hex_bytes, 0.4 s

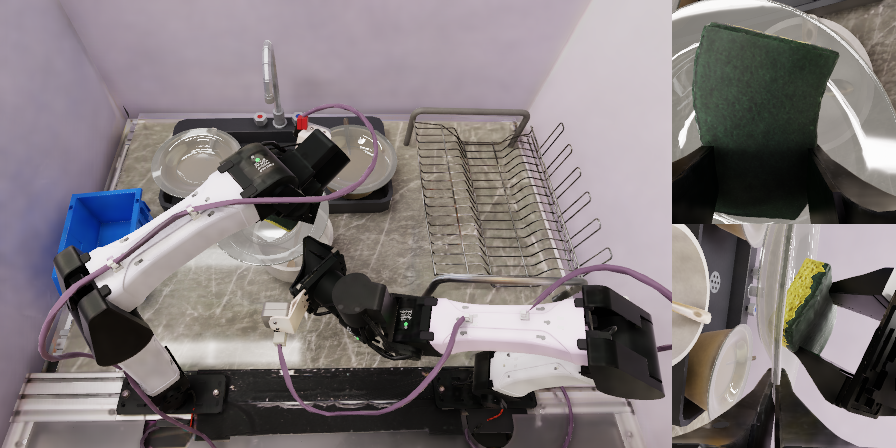R -39 615 325, -71 20 67, -15 -98 14, 4. L -77 603 411, -10 73 67, 95 26 -15, 52. Camera 860, 2 86 52, 100 -2 0

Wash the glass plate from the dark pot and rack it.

7FB7F77FD8017F780CFFF79C76E83D80E80480AA33
